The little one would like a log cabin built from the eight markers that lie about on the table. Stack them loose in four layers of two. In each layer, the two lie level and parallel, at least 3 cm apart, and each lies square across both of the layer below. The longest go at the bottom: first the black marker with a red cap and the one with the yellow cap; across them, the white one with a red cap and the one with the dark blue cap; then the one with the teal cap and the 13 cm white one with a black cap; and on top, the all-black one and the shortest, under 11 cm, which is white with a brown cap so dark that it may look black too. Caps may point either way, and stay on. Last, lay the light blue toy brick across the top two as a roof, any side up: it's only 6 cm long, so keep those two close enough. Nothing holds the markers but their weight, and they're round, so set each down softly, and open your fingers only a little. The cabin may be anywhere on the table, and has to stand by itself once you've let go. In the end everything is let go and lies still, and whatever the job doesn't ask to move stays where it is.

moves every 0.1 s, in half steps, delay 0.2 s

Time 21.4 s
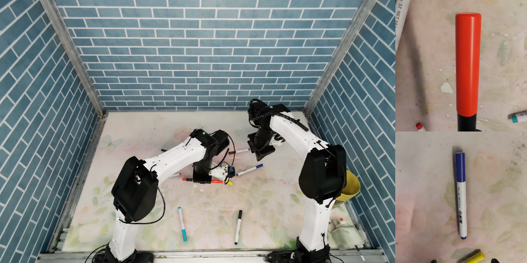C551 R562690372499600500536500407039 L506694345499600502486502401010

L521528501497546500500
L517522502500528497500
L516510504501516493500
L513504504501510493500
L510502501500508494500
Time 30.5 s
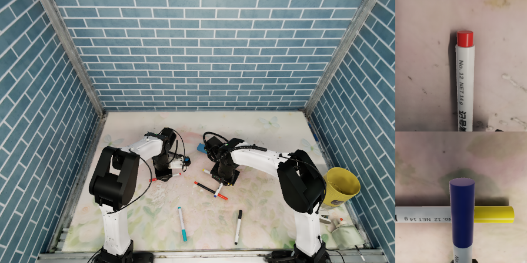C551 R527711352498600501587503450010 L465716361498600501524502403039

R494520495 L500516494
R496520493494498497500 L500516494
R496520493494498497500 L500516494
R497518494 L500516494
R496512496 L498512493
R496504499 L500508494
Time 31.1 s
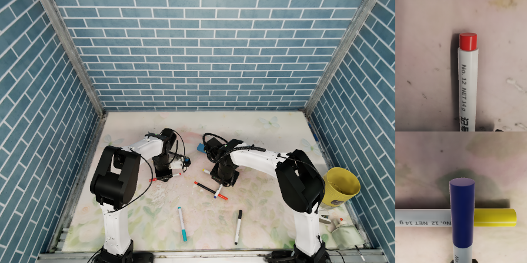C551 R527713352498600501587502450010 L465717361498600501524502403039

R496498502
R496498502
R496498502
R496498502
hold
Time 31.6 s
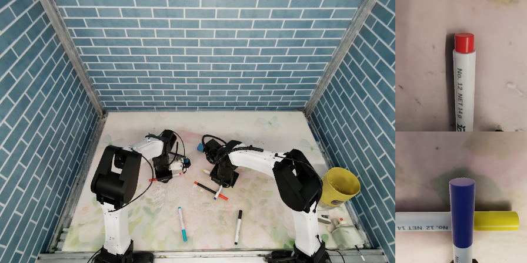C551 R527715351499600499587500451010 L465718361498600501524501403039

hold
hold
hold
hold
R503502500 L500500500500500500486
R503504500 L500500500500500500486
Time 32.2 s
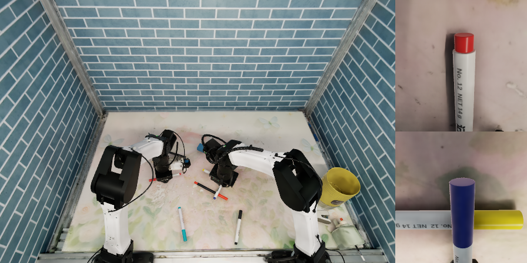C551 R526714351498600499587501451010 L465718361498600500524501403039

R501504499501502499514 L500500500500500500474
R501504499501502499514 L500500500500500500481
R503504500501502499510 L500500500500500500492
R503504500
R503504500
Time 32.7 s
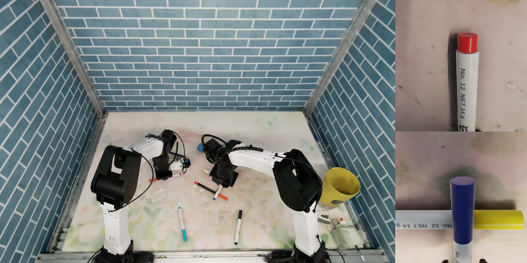C551 R526714351498600499587501451023 L465718361498600500524501403009

R503504500
R504496498 L500492500
R504490498 L500486500
R504460498 L500466500
R504430498 L500446500
R513396474499496499500 L517418502501490499500
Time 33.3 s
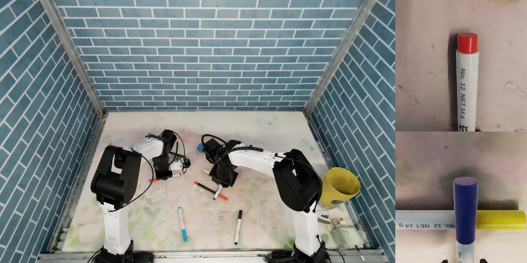C551 R526714351498600500587501451023 L465718360498600500524501403009

R528376447501490499500 L535394503503482497500
R553378391500482497516 L569386499506464497500
R570390352500474497516 L596386491504450496500
R583426331497468494508 L610404482503438497500
R582452336496468493500 L610422479499430499500
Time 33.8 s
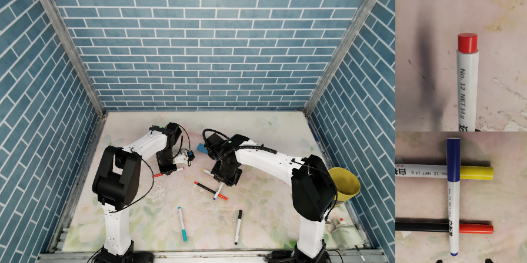C551 R528697343497600501589503455035 L472707362497600500533501406009

R565478375497474494500 L605456478496424499500
R550494408497482494500 L601484477492422500500
R532500451498490496500 L597500478492422500500
R520500478 L596500482493424499500
R512496492 L576508489496438499500
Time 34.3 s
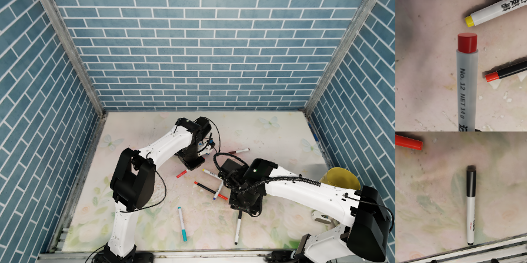C551 R539690317498600500596502472039 L494696361499600502562503422009

R513494495 L558516491499450499500
R513494495 L528520493499466499500
R513494495 L514516499500478497500
R511492497 L507504504501488496500
R508494497 L506500503501494496500
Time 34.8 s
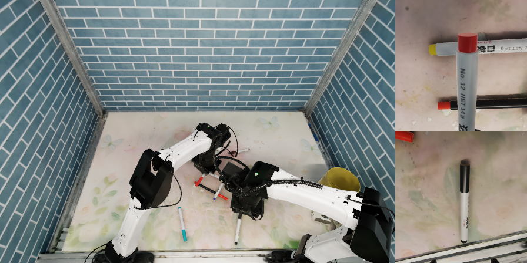C551 R540691314499600499597501474039 L509702357496600499585502447009

R507498498 L506496503
L506496503
L506496503
L504496501
L504496501
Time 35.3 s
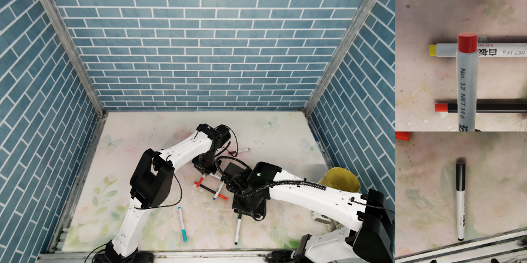C551 R541690314499600499597500474039 L509702357497600499587502450009

L501496501
L501496501
L501496501
L500496500
L500496500
L500496500
L500496500
L499496501
L499496501
hold
R475516512506500511500 L507508507504500498500
R454534523512502519500 L515518514507500496500
R452568516512502519500 L516536509506502497500
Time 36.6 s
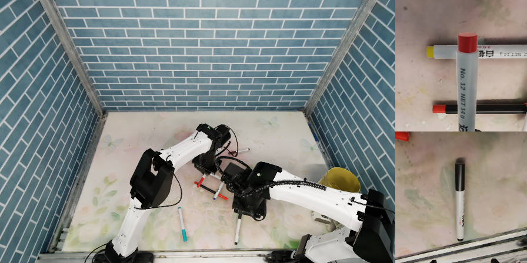C551 R541690314500600499597500474039 L510702357498600499587501450009

R455592507509502517500 L514550502
R470606491503502508500 L511554500500502500500
R480610487500504503500 L510554498499502501500
R485590489499504501500 L510546498
R487572493499504501500 L507544496497502503500
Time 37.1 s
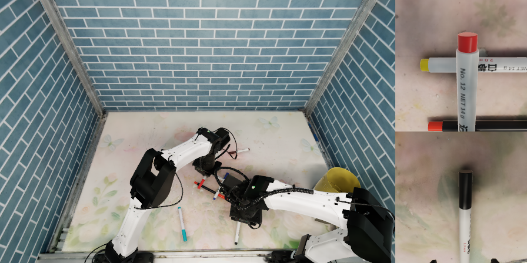C551 R540706312498600501597502474039 L511708358500600501587501451009

R483544501500502503500 L504538493496502504500
R486530501 L505534494496502504500
R486518501 L504530493496502504500
R487512499 L503528491
R487508499 L501524493
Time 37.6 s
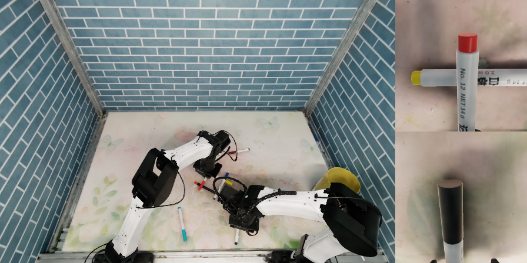C551 R542717310500600499596500473039 L511712358500600501587501450009

R490508499 L501524493
R490508499 L501522493
R491508497 L501522493
R493506499 L500520494
R494504497 L498512496
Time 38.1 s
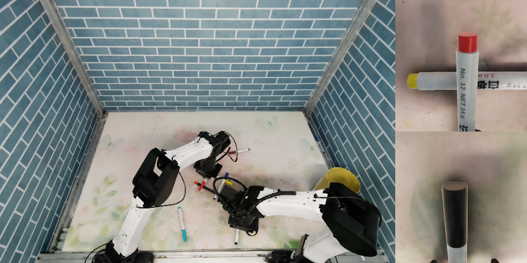C551 R541718310499600500596501473039 L511713358499600500587501450009

L499504499
hold
hold
hold
hold
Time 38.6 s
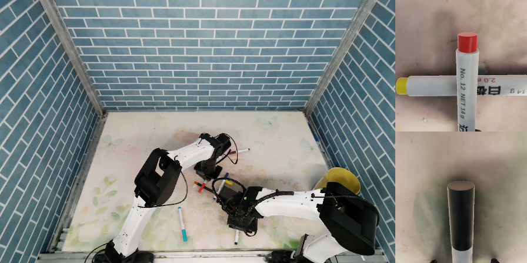C551 R540718310499600500596501473039 L511715357498600499586501450009

R500500500499500499468 L500498500500500500514
R500500500499500499468 L500498500500500500514
R500498500499500499485 L500498500500500500509
hold
hold
hold
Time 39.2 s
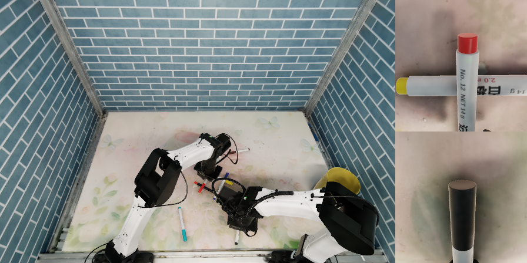C551 R540718310499600499596500473011 L511715357498600499586501450022

R499498501500500500504 L500492500
L501486501
L501462501
L503440503
R499492501 L472412495501490499500
R499484501 L439396484501478499500
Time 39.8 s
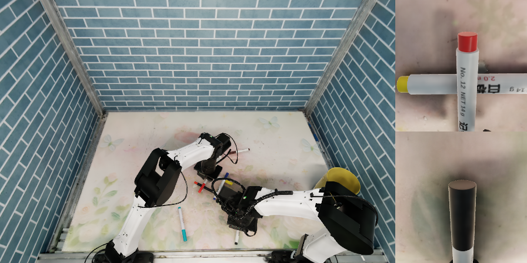C551 R540718310500600499596500473011 L512714357498600499586501450022

R500460500 L388388450500458500517
R503440500 L353384429501440499517
R499412516501488501500 L359402399501426499509
R497396530501476499500 L385422380501422499500
R492396558500452497500 L433456358501422499500
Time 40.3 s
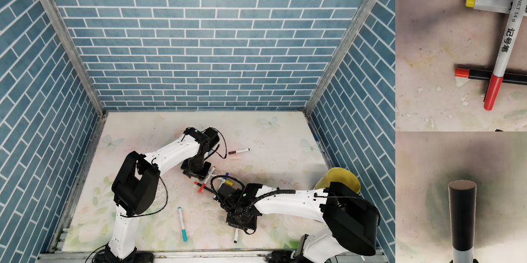C551 R539713311499600499596501473011 L496698349498600498595502468038

R493406578500432494500 L463478343499424499500
R493432589498416490500 L491488363499436499500
R492452588498406487500 L502490395501444499500
R488474587498400487500 L504490446501458499500
R485488590498398490500 L498492476500470500500
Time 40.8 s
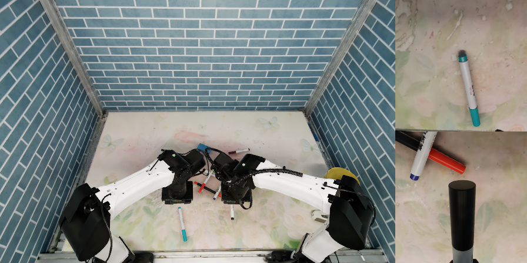C551 R531694327495600501600505502011 L485691321498600498600502507039

R482496595500398492500 L494492495500482500500
R479498598501398493500 L493492496500490500500
R479500596503400494500 L493492496500494500500
R481504591501402496500 L493492496
R490518570500420494500 L493492496
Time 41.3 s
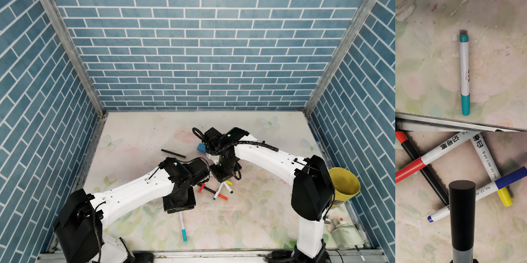C551 R524692346498600499586502551011 L486691317498600498598502520039

R496530551500436494500 L493492496
R506532522498458493500 L494494497
R507524510498474496500 L497498500
R507512507501486499500
R507506507503492500500
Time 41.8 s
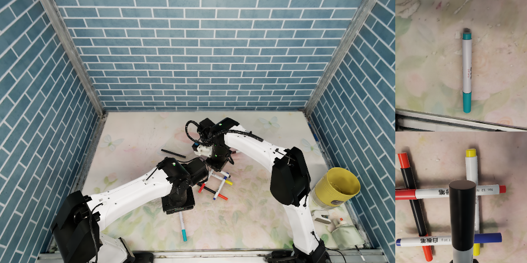C551 R520697359499600498555502584011 L485690316498600498598502522039

R507506507
R507504507
R507502507
R507502507
R506500505
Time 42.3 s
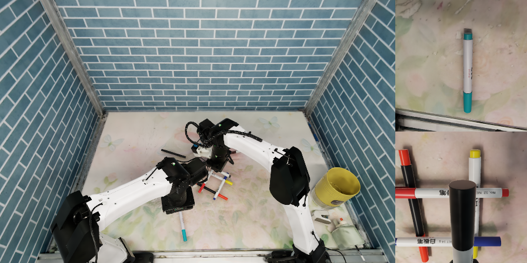C551 R520698359499600498551502586011 L485690316498600498598502522039

R503498506
R500496503
R500496500
R500496500
R500496500
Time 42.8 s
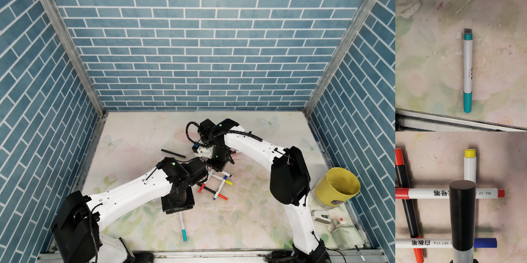C551 R521699360500600499550501586011 L485690316498600498598502522039

R500494500
R500494500
R500494500
R500494500
R500496500
R495508509504500504500 L520516513507500490500
R489518517507500507500 L542534525515500481500
R495536514506500505500 L540570516514500483500
R500548511503502503500 L537592504509500487500
R504548507 L524604489503498494500
R504544507500500500500 L516606482499498499500
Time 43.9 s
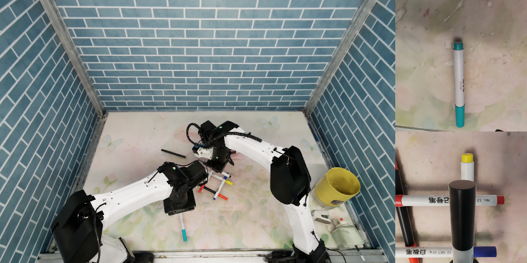C551 R521701361499600500550500586011 L486695317502600501598498522039

R500536506 L509586484499498499500
R499532504 L505566488500498500500
R500530500 L510540495501498499500
R501528499 L511526497
R500520500499500499500 L508514497
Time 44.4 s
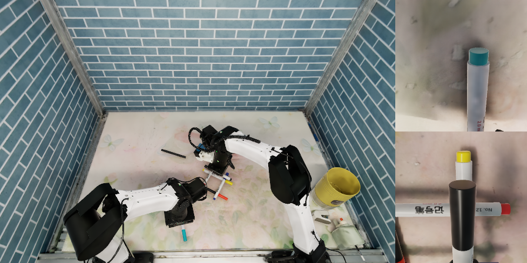C551 R522708361499600500551500586011 L485716313498600498598502522039

R499518501 L506508497
R499516501 L504506496
R499514501 L504504496
R500514500 L503504494
R500516500 L503504494
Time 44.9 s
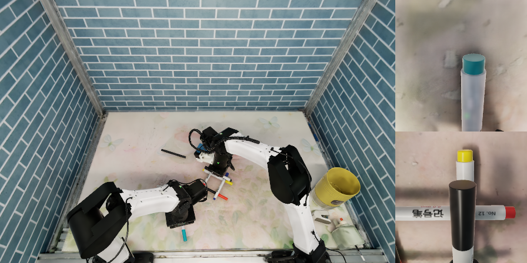C551 R523710361499600500551500586011 L486717313499600499597501522039

R500514500 L501504496
R501514499 L500504497
R501514499
R501512499
R501508499
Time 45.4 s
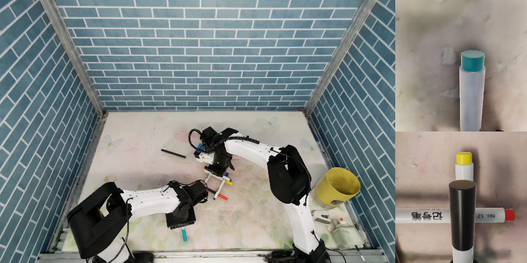C551 R522710361499600500551500586011 L486718312499600499597501523039

hold
hold
hold
R500498500500500500514 L500500500499500501468
R500498500500500500514 L500500500499500501468
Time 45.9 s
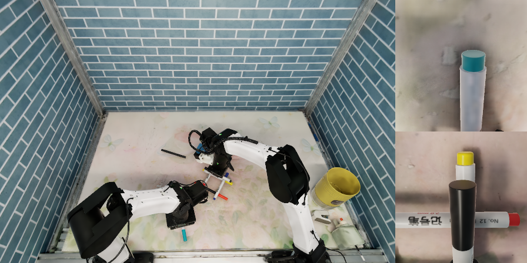C551 R522712361499600500551501586011 L486718312499600499597501523039

R500498500500500500510 L500498500499500501485
hold
hold
hold
R500492500 L501492501
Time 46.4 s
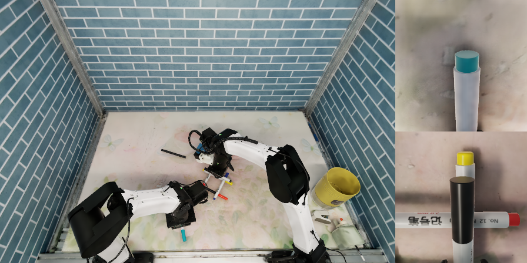C551 R522712361499600500551501586024 L486718312499600498597502523011

R500486500 L501484501
R500466500 L501460501
R500448500 L501440501
R515424516501490501500 L515412516501490496490
R532412527503480500500 L528394532501478496490
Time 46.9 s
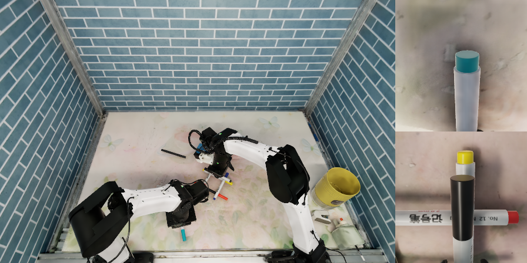C551 R522710361499600499551501586024 L486716312497600497597503523012

R564408557504458498515 L552392562501454499504
R588410576506438500515 L567404581497434500500
R602426587507424496508 L571434594493418504500
R605450587505414491500 L568454594492412506490
R598484577502410489500 L565476588492412506490
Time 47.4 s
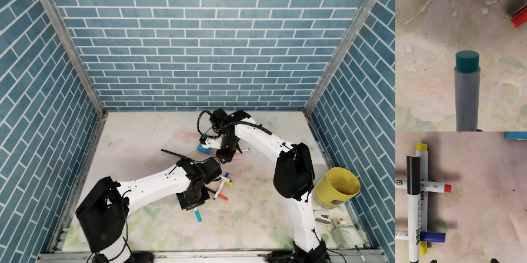C551 R531694375496600506536496593039 L500697325503600501591497542012

R589502572501408487500 L564492587493412504504
R568506550500422489500 L545514566493426504500
R547502535500436492500 L527530547493440504500
R523498510497458494500 L504528520493460504490
R504498496496472496500 L495520509496476502490
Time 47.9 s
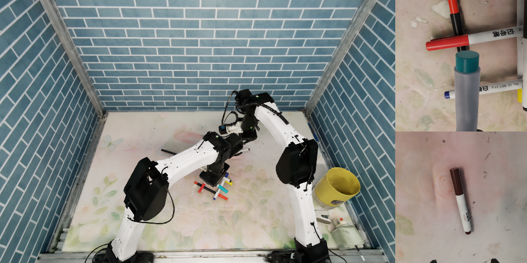C551 R551690394497599510492490599039 L517695344502600500561499579012

R495500487494484497500 L492508506499486501504
R495502487494490497500 L492502506500492500500
R494502489496494499500 L492502506500494500500
R494502489 L492502506500496500490
R494502492 L492502506
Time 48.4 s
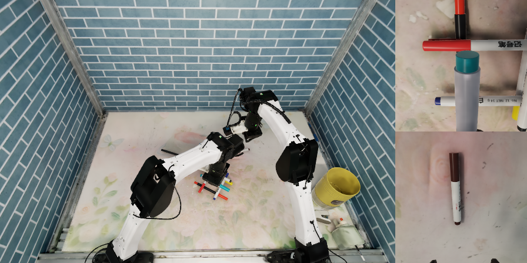C551 R554690395497599510479490597039 L518698346500600498551502586012

R494502492 L492502506500496500504
R494500495 L493502504
R494500497 L494500503
L499498501501498499490
hold
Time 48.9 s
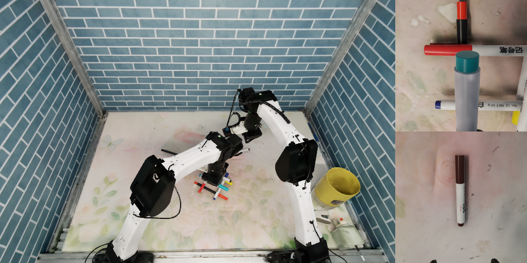C551 R553690394498600508477492597039 L517699346500600498550502587012

L501496501501500499504
L501494501
L501494501
L501494501501500499490
L501494501
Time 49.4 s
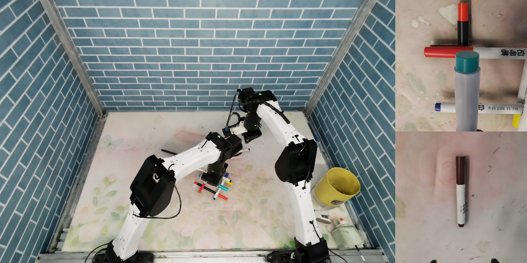C551 R553690394498600508477492597039 L516700346499600498549502587012

L501494501501500499504
L501494501
R496516510501500501500 L507506510504500496500
R489534520506500503500 L512516517507502493490
R485572522500500500500 L505534515505502494490
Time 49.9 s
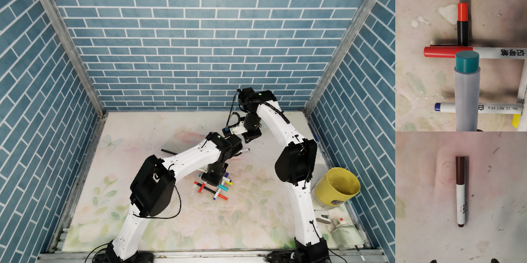C551 R553690394498600508477492597039 L516700346500600498549502587012

R482602519494502500500 L496548513503502497504
R481614518493502499500 L490548510500502500500
R484618515493502499500 L490544510
R489594506494502500500 L496536507500504500490
R493570502497502500500 L496534502
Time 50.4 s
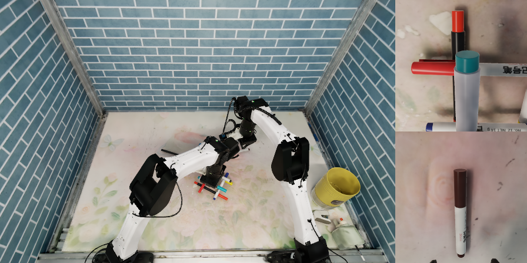C551 R551706396500600503477497597039 L515706348501600499548500588012

R497542500 L500526500499504501504
R497526500501502501500 L499526499
R496514502 L497524497
R496506502 L496524496496504504490
R496504502 L494522495496504504490
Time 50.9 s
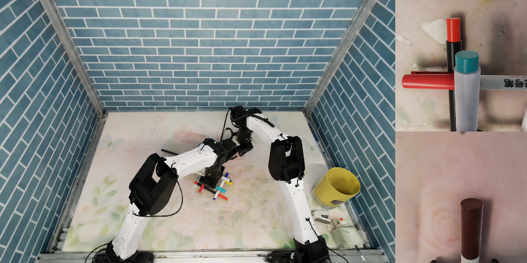C551 R551718395501600499477501597039 L515709349502600500548499587012

R497504500 L496520496496504504504
R499504499 L496520496496504504500
R499504499 L496520496496504504500
L496520496496502504490
L496520496
